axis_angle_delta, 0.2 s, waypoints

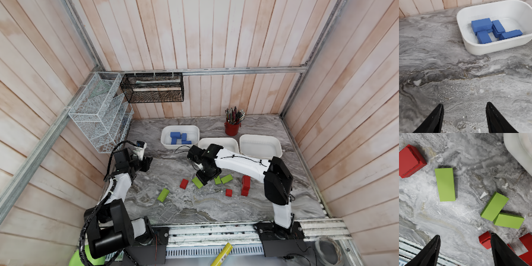R 229 12 106, 7 4 -100, 58 -81 1, 62. L 347 334 126, 74 -22 -63, -29 -96 0, 51. Camera -121 48 897, 63 0 -78, -3 -100 -2

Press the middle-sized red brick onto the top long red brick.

right position: 0.4 4.2 -0.4; rotation: 0.14 -0.11 0.98 10.7; gripper: 6.7
left position: 0.0 0.0 0.0; gripper: 5.2
